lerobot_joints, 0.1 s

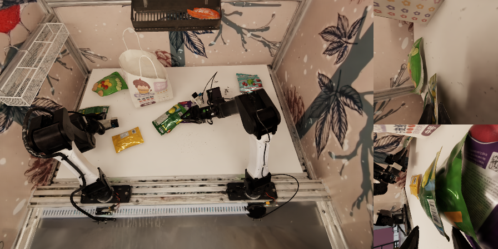R joints 19 115 57 7 -60 26, 342 -30 56, 0 92 -40, 27 -38 -88, 41. L joints 25 104 23 55 32 98, 382 380 50, 91 -16 -39, -40 -4 -91, 9. Camera -182 -43 855, 52 0 -85, -2 -100 -2
{"right_j1.pos": 19.3, "right_j2.pos": 115.3, "right_j3.pos": 57.5, "right_j4.pos": 6.6, "right_j5.pos": -59.7, "right_j6.pos": 26.4, "right_grip.pos": 44, "left_j1.pos": 24.9, "left_j2.pos": 103.8, "left_j3.pos": 23.3, "left_j4.pos": 54.6, "left_j5.pos": 32.4, "left_j6.pos": 97.6, "left_grip.pos": 10}

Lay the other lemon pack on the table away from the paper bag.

{"right_j1.pos": 19.3, "right_j2.pos": 115.3, "right_j3.pos": 57.4, "right_j4.pos": 6.6, "right_j5.pos": -59.5, "right_j6.pos": 26.4, "right_grip.pos": 38, "left_j1.pos": 24.4, "left_j2.pos": 103.7, "left_j3.pos": 22.9, "left_j4.pos": 55.5, "left_j5.pos": 31.5, "left_j6.pos": 97.5, "left_grip.pos": 6}
